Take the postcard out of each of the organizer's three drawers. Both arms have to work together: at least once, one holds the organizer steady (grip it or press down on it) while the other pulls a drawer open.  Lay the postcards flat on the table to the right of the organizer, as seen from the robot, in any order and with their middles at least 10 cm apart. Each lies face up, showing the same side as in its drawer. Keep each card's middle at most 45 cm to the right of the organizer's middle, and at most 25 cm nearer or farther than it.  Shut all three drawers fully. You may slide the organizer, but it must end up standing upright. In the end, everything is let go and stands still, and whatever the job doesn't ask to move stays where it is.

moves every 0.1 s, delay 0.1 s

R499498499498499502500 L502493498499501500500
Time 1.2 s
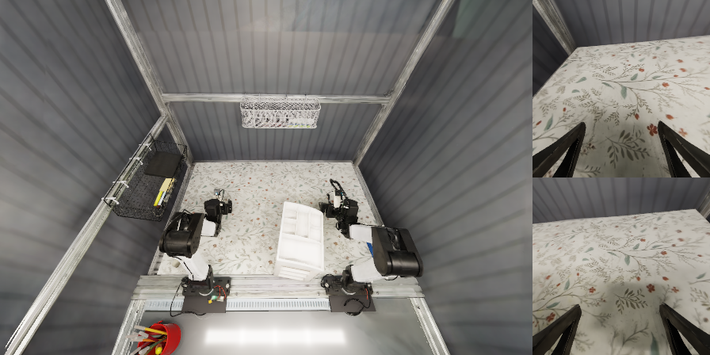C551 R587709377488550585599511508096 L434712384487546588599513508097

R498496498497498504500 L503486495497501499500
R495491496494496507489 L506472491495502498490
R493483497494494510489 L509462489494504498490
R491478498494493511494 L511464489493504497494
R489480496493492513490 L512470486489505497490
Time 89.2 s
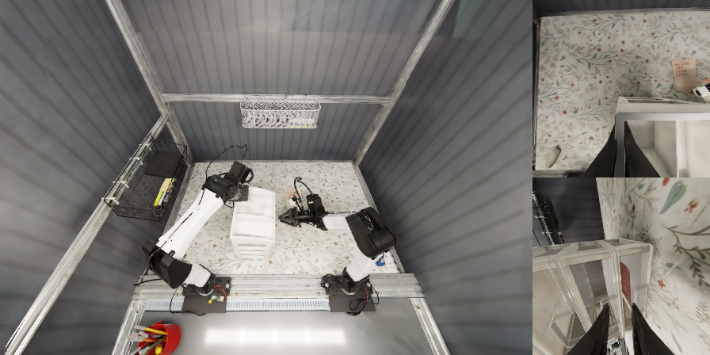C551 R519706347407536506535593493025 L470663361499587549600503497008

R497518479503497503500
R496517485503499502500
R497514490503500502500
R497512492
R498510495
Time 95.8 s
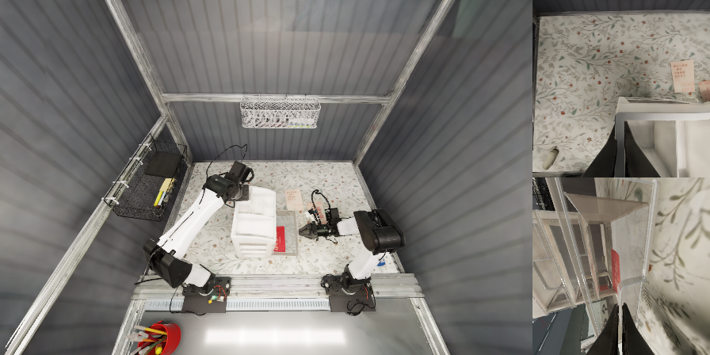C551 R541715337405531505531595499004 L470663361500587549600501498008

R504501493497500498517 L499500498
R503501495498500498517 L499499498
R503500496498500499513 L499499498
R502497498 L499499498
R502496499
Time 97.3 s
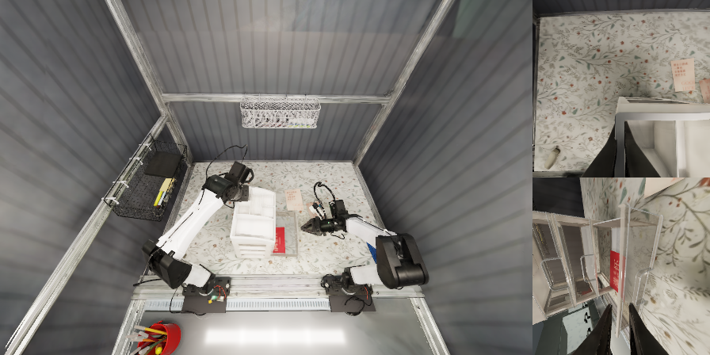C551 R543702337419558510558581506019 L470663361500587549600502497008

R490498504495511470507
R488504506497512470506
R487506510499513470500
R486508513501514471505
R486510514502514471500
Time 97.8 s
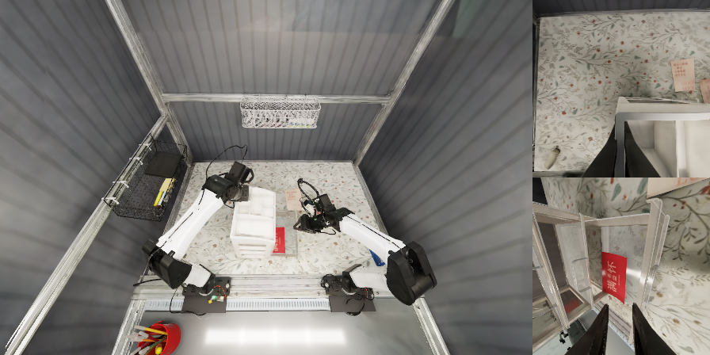C551 R535699337443581513582557503029 L470663361500587549600502497008

R486513514503514473506
R487514514504513475500
R488520513505512481508
R488524512505511486506
R492520510504509491500
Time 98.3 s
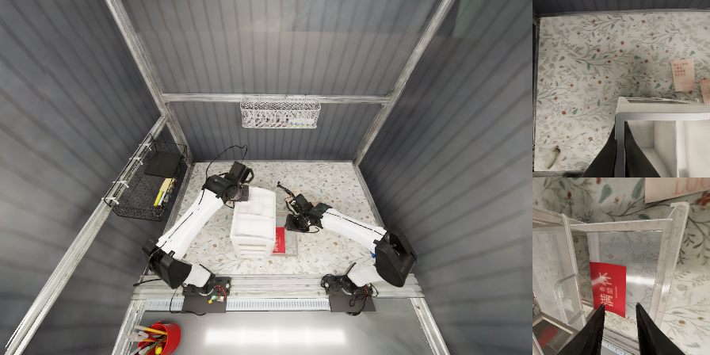C551 R528705338469593518595532499040 L470663361500587549600502497008

R490517511505507496507
R489513512506506499507
R487514510505504501500
R489517507504504500500
R492518505502503500500
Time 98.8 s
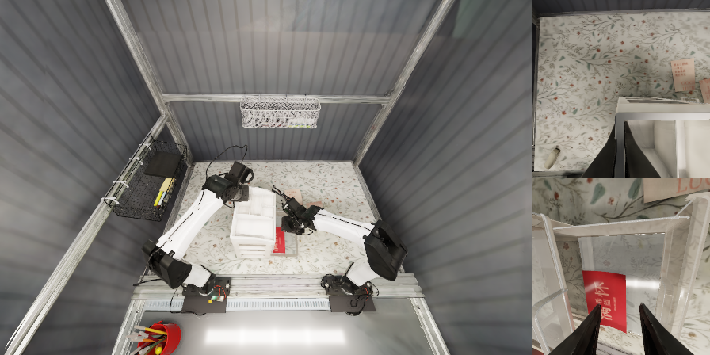C551 R525709340472594522596529497046 L470663361500587549600502497008

R494515504502503499500
R494513504502503500500
R494514503502503500500
R494516502502503499500
R495517502501503499500
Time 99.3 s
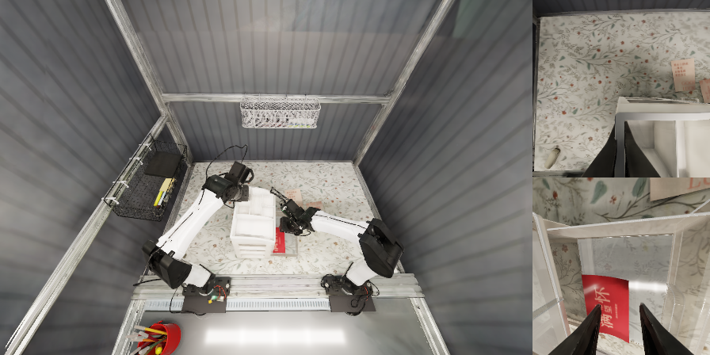C551 R524712340472593523595530497046 L470663361500587549600502497008

R496514502501503499500
R497510502501503499500
R497508502501503499500
R498508502501503499500
R498509501501503499500
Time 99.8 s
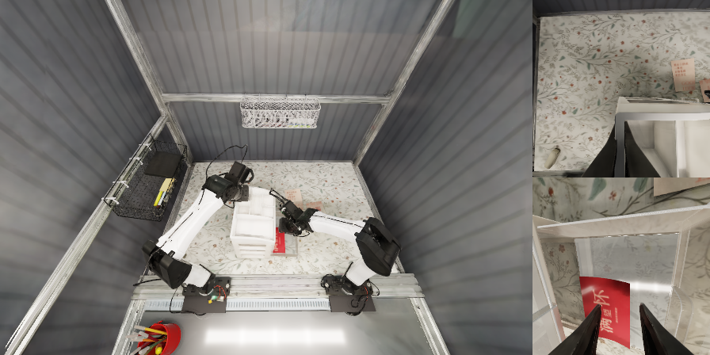C551 R523714340472593523595530497046 L470663361500587549600502497008

R498509501501503499500
R499508501
R500505501
R500501502
hold
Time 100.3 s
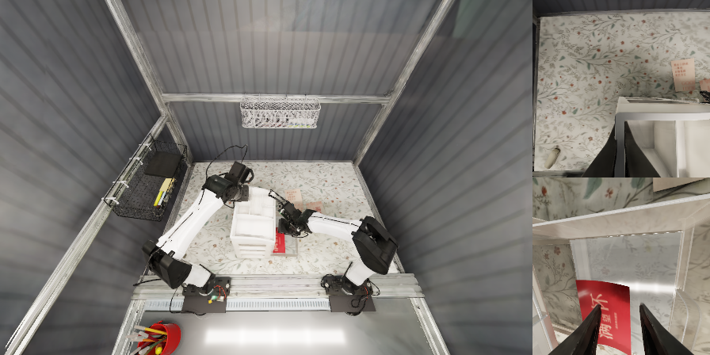C551 R523716341473593525596529494046 L470663361500587549600502497008

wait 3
R499502499
R498505499499499499500
R496507499
R496507500499498498500
R496505501
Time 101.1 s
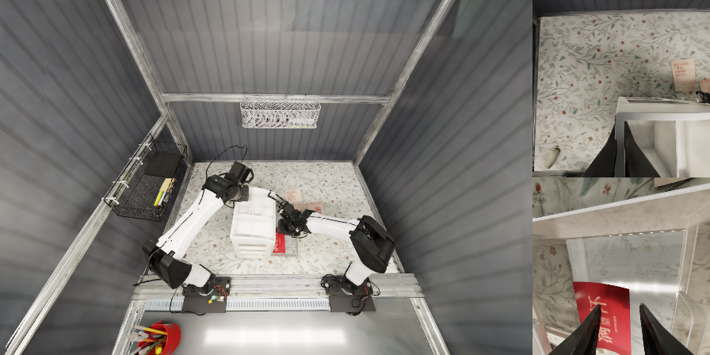C551 R523718340475594523596527495046 L470663361500587549600502497008

R496503503500499499500
R496501504
R496501504500499500500
R500500500500500500500
hold
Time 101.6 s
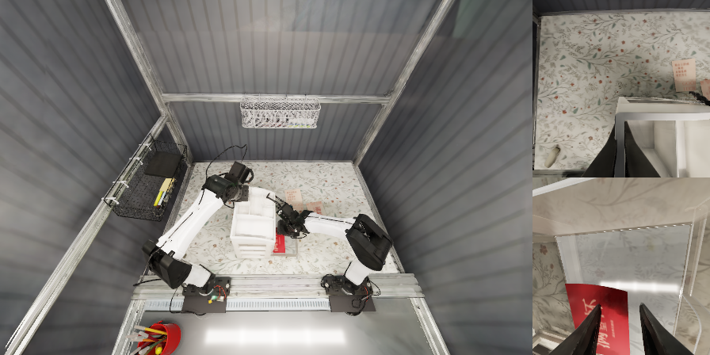C551 R522720340476594523596526495046 L470663360499587549600502498008

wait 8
R499500500500500500496
R498499500
R497500500500499500493
R496500500500499500495
R495500501500499500492
R495500501500499500495
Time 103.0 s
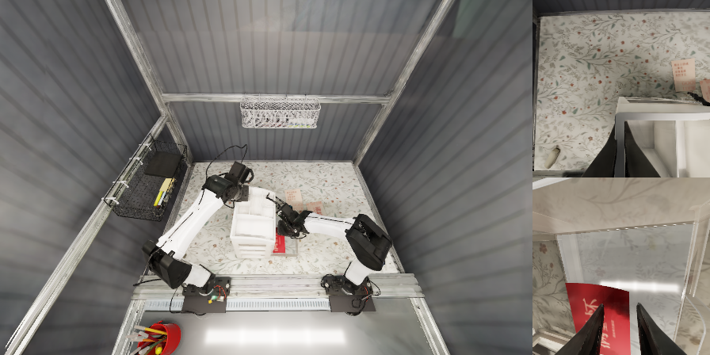C551 R522720340476594522596526495036 L470663360500587549600502497008

R494500501500499500493
R493500502500499501495
R492500502500499501492
R491500502500499501495
R490500501
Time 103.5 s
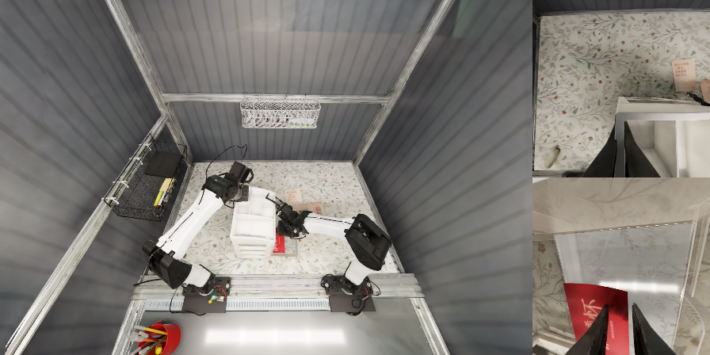C551 R522720340476594523597526495025 L470663360499587549600502497008

R490500501500501501500
R487498501500500504500
R484496501499500507500
R480491501499498512500
R477486502498497518500
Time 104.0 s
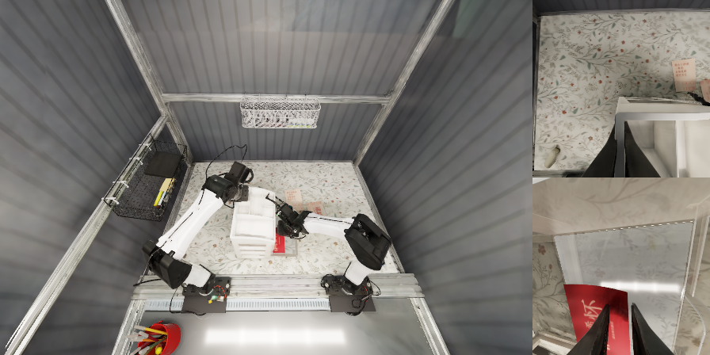C551 R522720340475594522596527494025 L470663360499587549600502497008

R477481502498496523500
R480476502497496526500
R483470502497496528500
R482466502498496529500
R482466502500496530491
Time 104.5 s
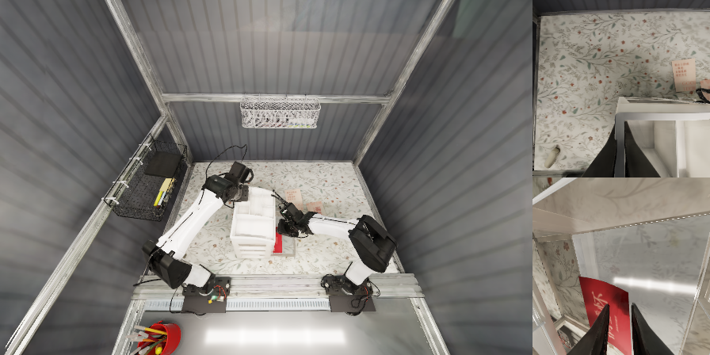C551 R518717339454587518588548493025 L470663360499587549600502497008

R482466502502496531491
R479472503502497526494
R475477504503497522500
R478484505503497516483
R485492504502498512484
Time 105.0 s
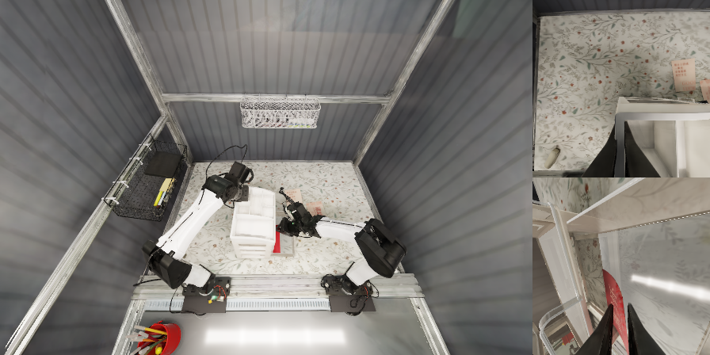C551 R514712340434573519574567494004 L470663361500587549600502497008

R496491503501498508495
R509494500498500503500
R522490500499500504500
R533487499499500505500
R538481498500498509499
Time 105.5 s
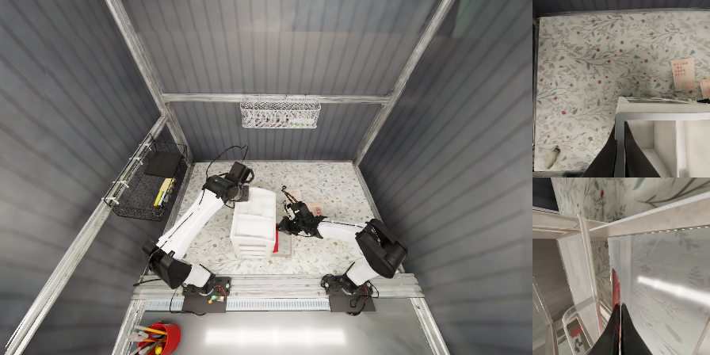C551 R517711341430569520569572493001 L470663360500587549600502496008

R535475497501496513499
R531470495502494517499
R529467493502493519499
R522466492503493519499
R517466491503492519499
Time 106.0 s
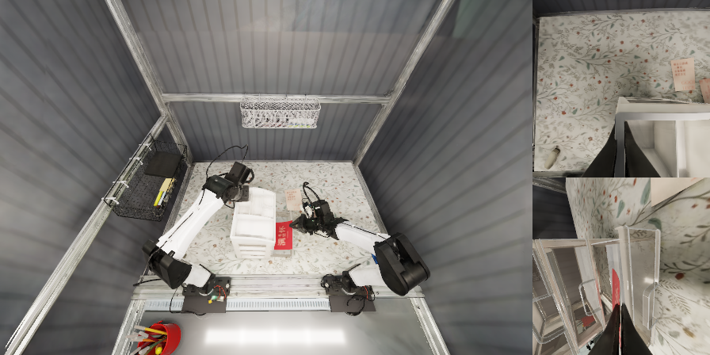C551 R533703342422558523558581491001 L470663360500587549600502496008

R510470490503492517499
R507473491502492514499
R502479492502493511499
R499483493503494508499
R497486495503495506499
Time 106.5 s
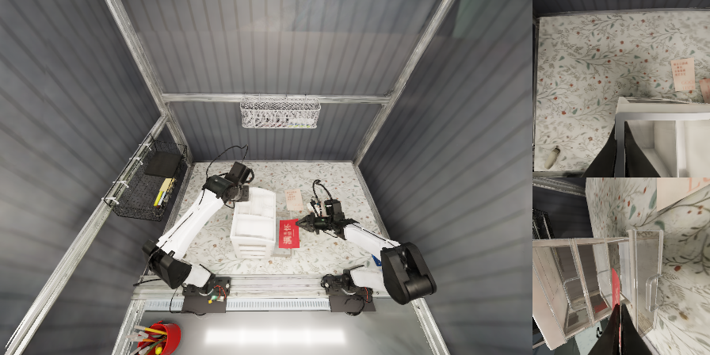C551 R537698341415548521548588492001 L470663360500587549600502496008

R498487496504495505499
R498488496503496505499
R498488497503496504499
R499490498503497504499
R500493499502498502499
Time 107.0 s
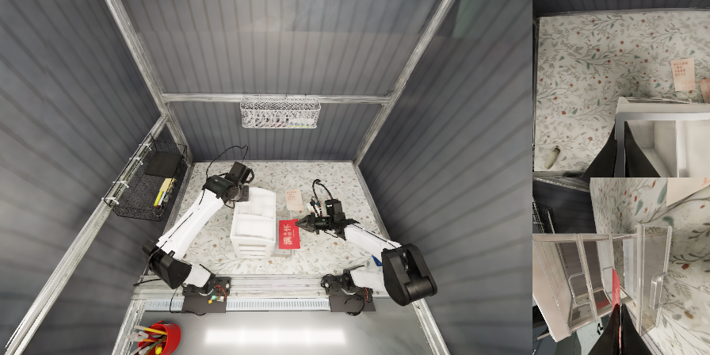C551 R536696340413545519545589495001 L470663360500587549600502496008

R500496500
R499498501
R499498502
R500498502
R500498502
R500498502
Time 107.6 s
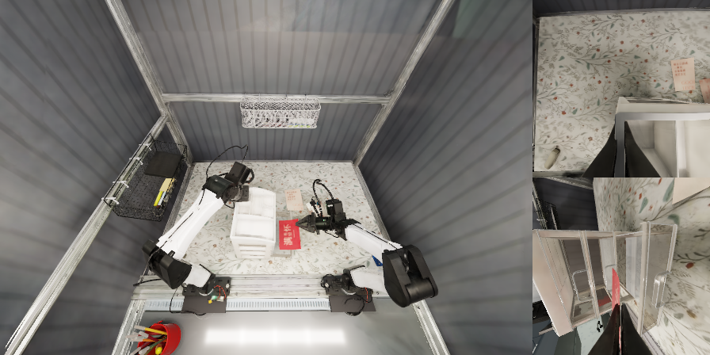C551 R536695339412544518544590496001 L470663360500587549600502496008

R499498502
R499498502
hold
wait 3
R507500501500500500499
R513501501501499500499
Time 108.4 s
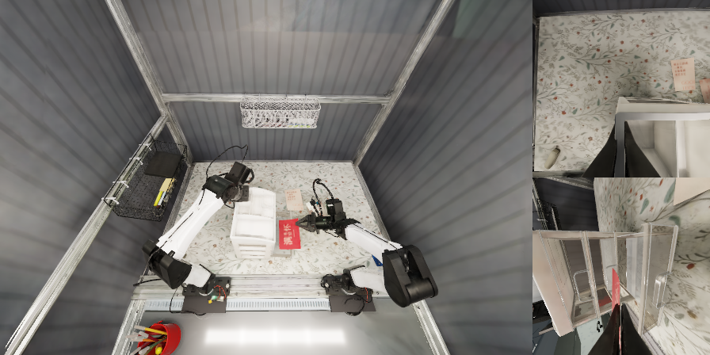C551 R536695340412544518544590496001 L470663360500587549600502496008

R527501500500497501499
R536502497500494501499
R531503493499492501499
R531506485497490502499
R532507480496488502499
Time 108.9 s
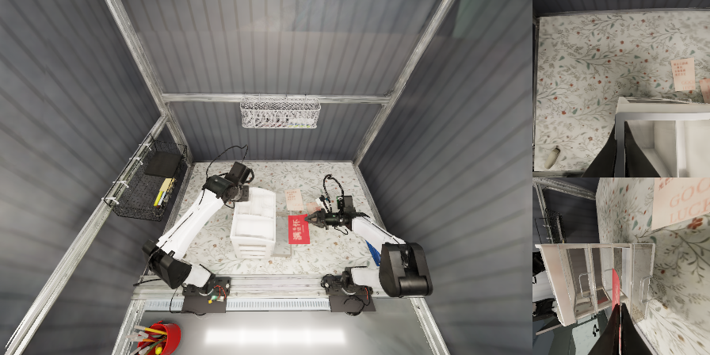C551 R549694344413545520546589500001 L470663360500587549600502496008

R536505481496489503499
R537507480496489504499
R535508477496488505499
R524506477496489505499
R518512477496490505499
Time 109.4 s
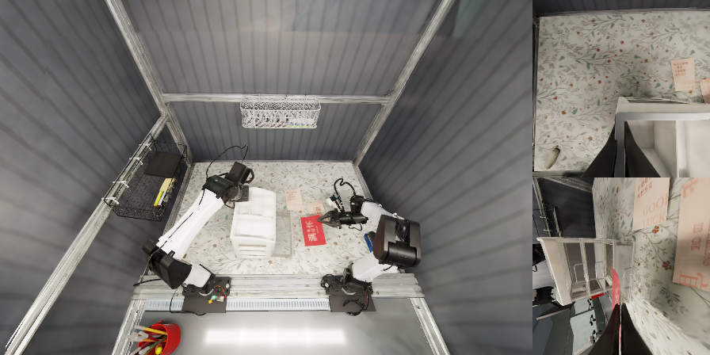C551 R567698345411544514545589504001 L470663360500587549600502497008

R515519478496491503499
R511529482495493503499
R507532485494495502499
R501528486495496502499
R499521487495497502499
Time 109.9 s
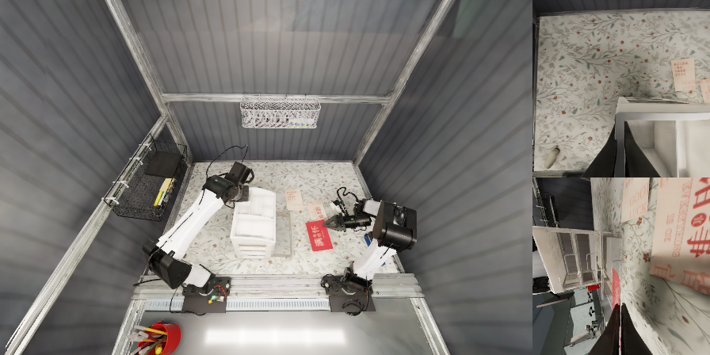C551 R571706343410543508544590509001 L470663360500587549600502497008

R498519487494498502499
R498519486493499502499
R497518485492499502499
R497517485492499503499
R497515485492499503499
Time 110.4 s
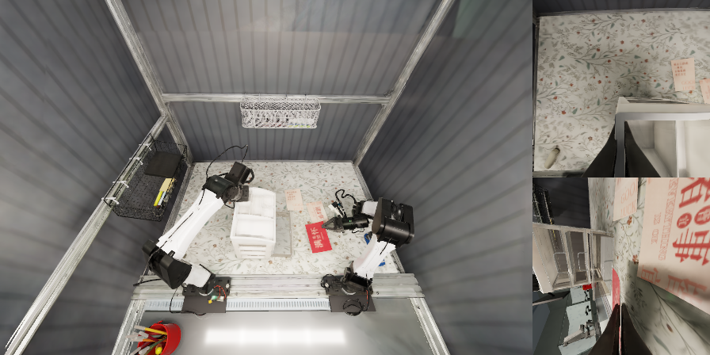C551 R572712343410543508544589511001 L470663360500587549600502497008

R497512485492500503499
R497511485492500503499
R497512485491500503499
R496512485491500503499
R496510484491500503499
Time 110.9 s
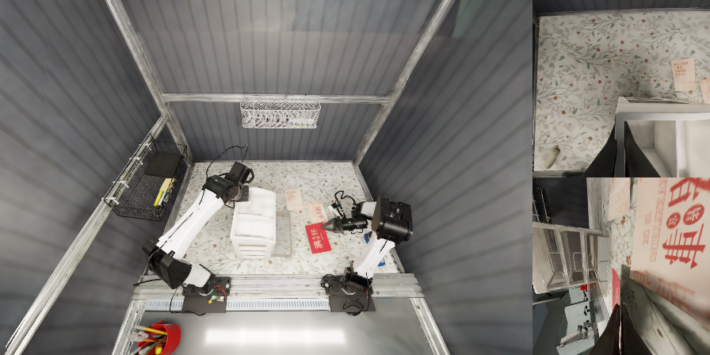C551 R572715343410543508544589512001 L470663360500587549600502497008

R496506484491500503499
R496505484491500503499
R496504483490500503499
R495504483490500503499
R496503485491500503499
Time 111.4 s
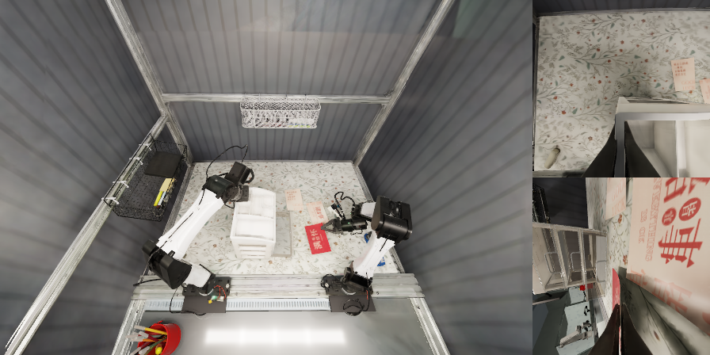C551 R572717342410543508544589510001 L470663360500587549600502497008

R497501490493499502499
R499499494496499501499
R499498497
hold
hold
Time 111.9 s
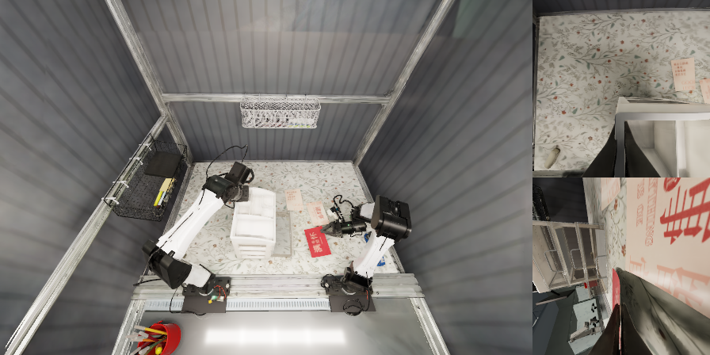C551 R571717339409542504542591505001 L470663360500587549600502497008

hold
R500500501501500500525
R500500501501500500525
R500500501501500500518
hold
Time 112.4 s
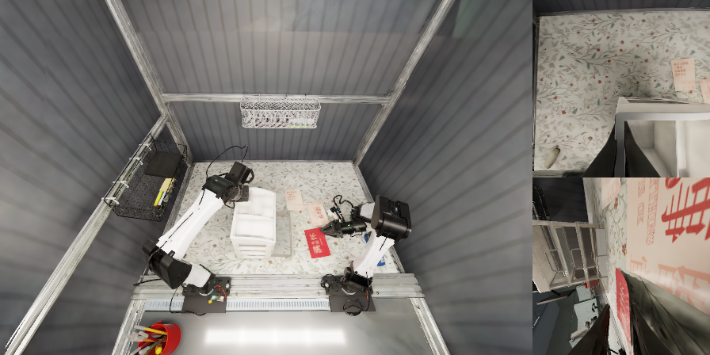C551 R571717339409542504542591505025 L470663360500587549600502497008

hold
hold
R507499501
R515498501
R525497501
R531497500
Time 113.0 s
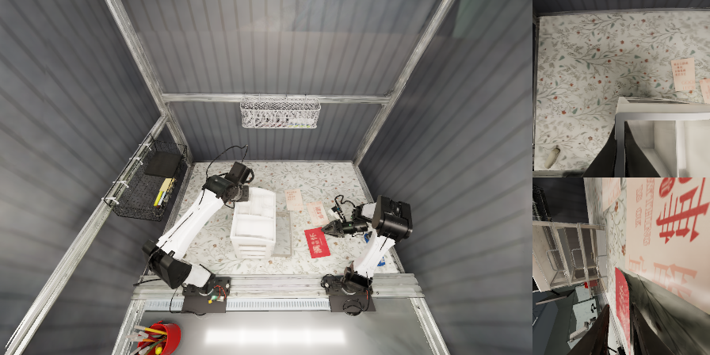C551 R575716340409542507542591506025 L470663360500587549600502497008

R525490498
R516483496498497501500
R503476497497497501500
R495471500497498501500
R482475504497499499500
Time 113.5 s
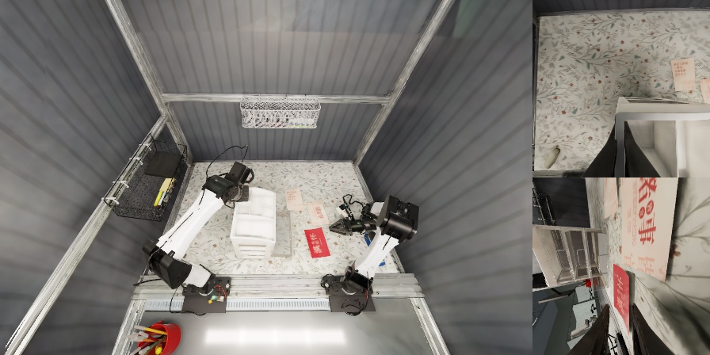C551 R582712341409541506542591505025 L470663360500587549600502497008

R472480508
R460488511497501498500
R456495514496504499500
R457499517496506499500
R458500521498508499500
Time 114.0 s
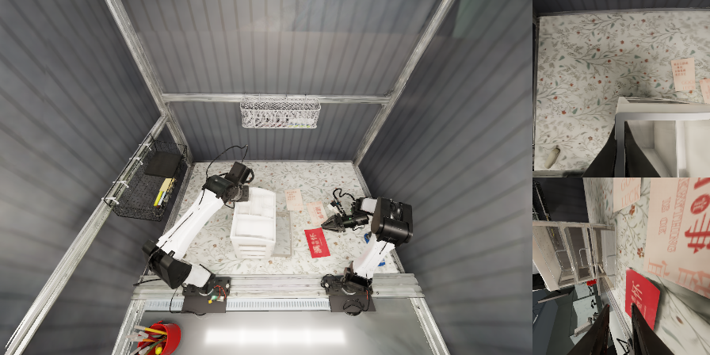C551 R568709342411546499546589504025 L470663360500587549600502497008

R457500523499508499500
R457499524499508500500
R456499525500508501500
R456499525501508501500
R465497521502507502500
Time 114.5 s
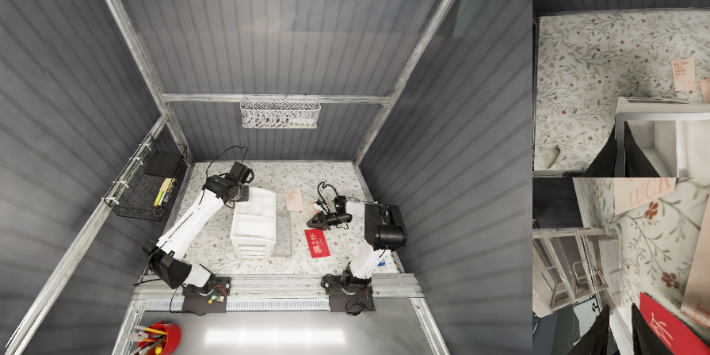C551 R551712345414550499550586498025 L470663360500587549600502497008

R467496521503506503500
R467497519504505503500
R463498515504504503500
R459498513505503502500
R460496515505504502500
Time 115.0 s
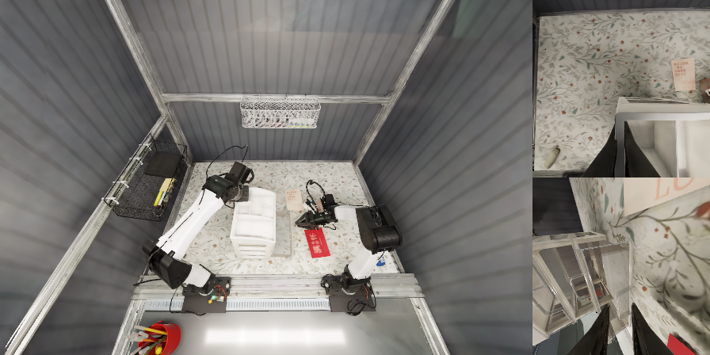C551 R537714346413550499550587495025 L470663360500587549600502497008

R461495517505505501500
R460494517505505502500
R459495516505504502500
R461496515505504502500
R465495515505504502500
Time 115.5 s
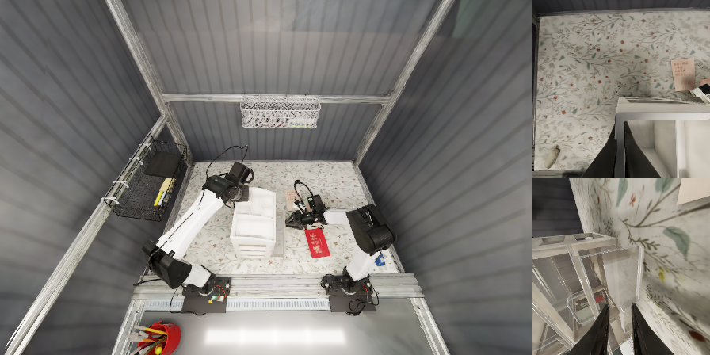C551 R523714347414551500551586494025 L470663360500587549600502497008

R469492517506504503500
R477489518506504503500
R480489518507503504500
R481489517507503504500
R479489516507502504500
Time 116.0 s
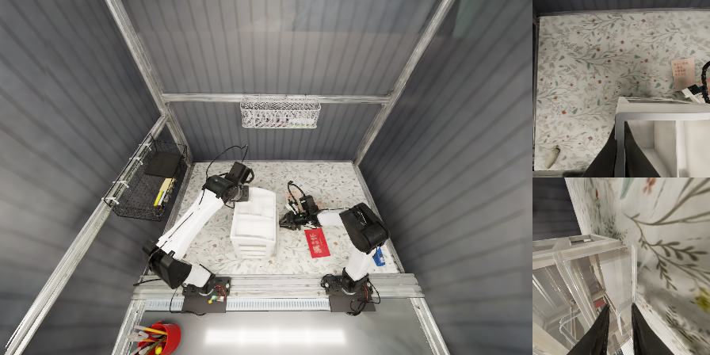C551 R517715348415552501552585492025 L470663360500587549600502497008

R479489514507502504500
R480489514507502504500
R481489514507502504500
R481489514507502504500
R483489514507501504500
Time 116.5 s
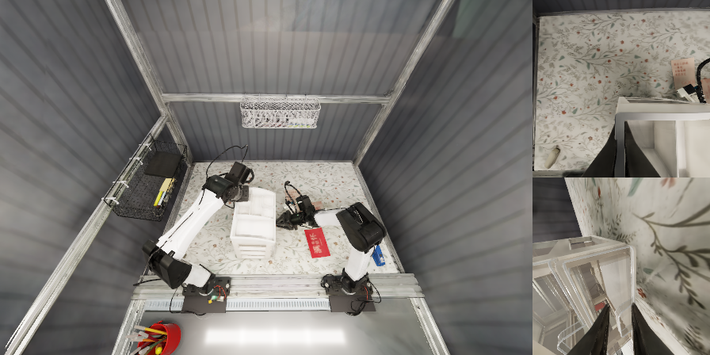C551 R513715348415552501552585492025 L470663360500587549600502497008

R486489514507501504500
R488489514507501504500
R489489513507502504500
R489489512507501504500
R490489512507501504500
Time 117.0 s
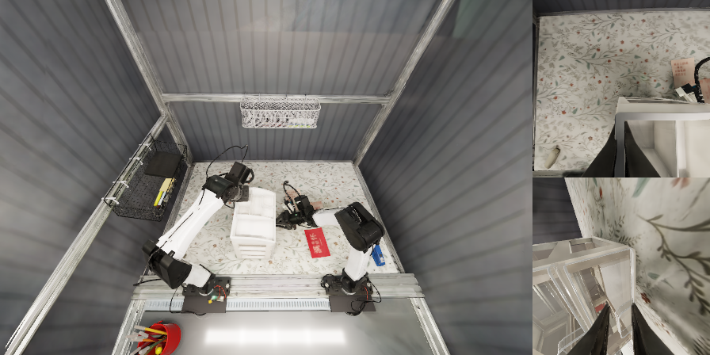C551 R512715348415552502552585492025 L470663360500587549600502497008

R491489511507501504500
R493490509506501504500
R495493506504500503500
R496494505504500503500
R497495503503500502500
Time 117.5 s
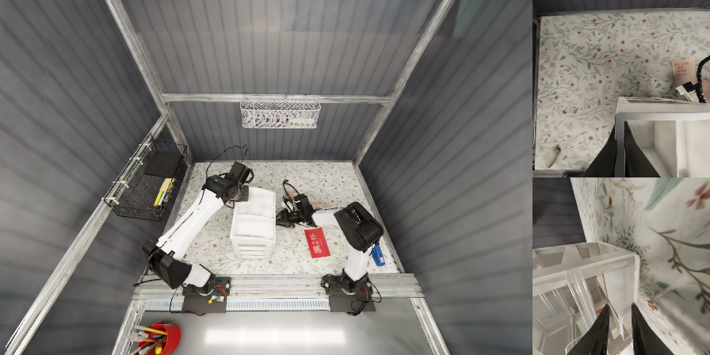C551 R510714351414551505550586495025 L470663360499587549600503497008

R497495502
R498497501
R498497500
R499497500 L502501501
R499497500 L502501501
R499497500 L502501501
R499497500 L502501501
R499497500
R499498500
R499498500
R499498500
R499498500
R499498500
R499498500
R499498500
R503493499500499502500 L501500501500500500522
R508489498501499503500 L501500501500500499522
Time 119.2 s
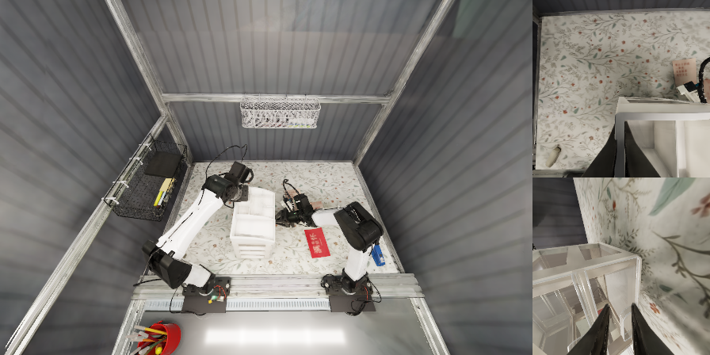C551 R510713351413550506550587496025 L470663360499587549600502497012

R518478496500499507500 L501495499500500500520
R527473493499499508500 L498492495
R526475491498498508500 L496492494
R526471490499497509500 L494487488497499504500
R529480486496497507500 L492483483495499505500
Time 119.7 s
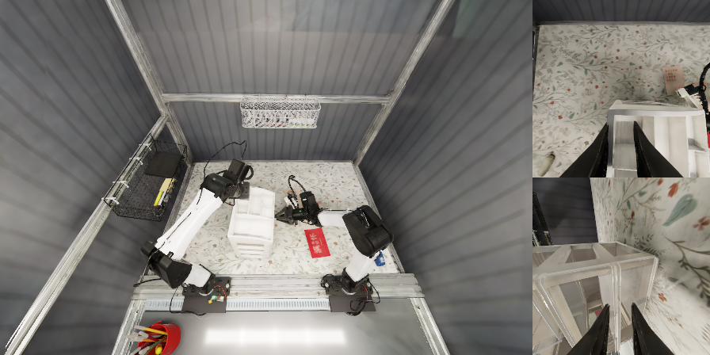C551 R514701353408539509540592503025 L472657362504584553600498496032

R533491484492498505500 L491481481494499506507
R532496483491499503500 L488484480493498506507
R525502483490499502500 L483498479490497509505
R521506482489499500500 L481507480489496510500
R516512485489499499500 L482514482489496510500
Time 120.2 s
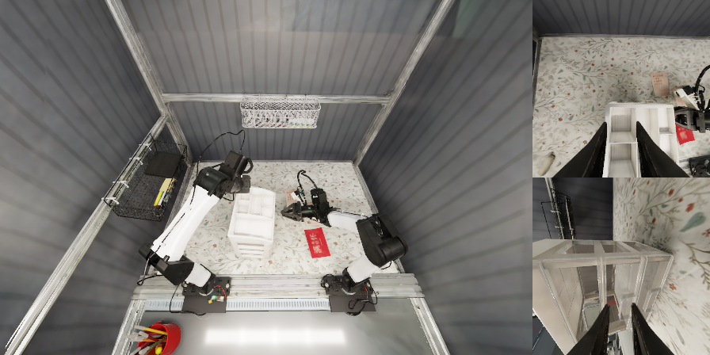C551 R521693352405530508531595506025 L475645361509582556600494493039

R514515486489500498500 L482515484490496510500
R512517487490500497500 L482515486491496509500
R512517488490500496500 L483514487492497509500
R512516490490501497500 L483513488492497509500
R512515490490501497500 L483513488492497509500
